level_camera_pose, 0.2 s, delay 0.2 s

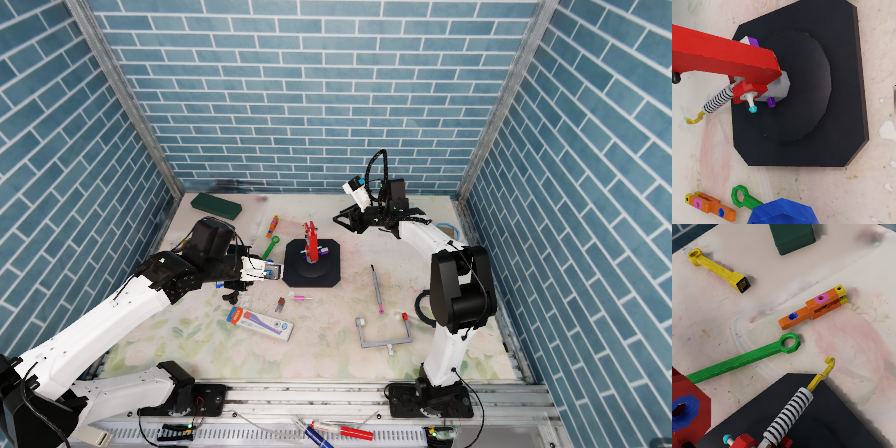R 19 654 592, -84 41 36, 49 30 82, 37. L -176 637 409, 49 71 50, -7 61 -79, 17. Camera 861, 1 76 65, 100 -1 0
R505663398416541536549530582037 L456659352549571550493561421017

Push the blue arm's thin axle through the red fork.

R504660398415540534548532582038 L459652356556562555496568427002
